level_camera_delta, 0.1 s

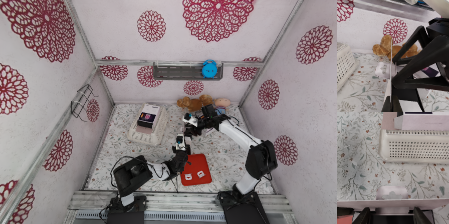R 115 737 483, -74 66 14, 21 2 98, 50. L 90 750 425, 20 6 98, 96 -19 -19, 2. Camera 937, 0 76 65, 100 0 0

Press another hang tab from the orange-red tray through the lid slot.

R500500500500500500493 L500500500500500500498
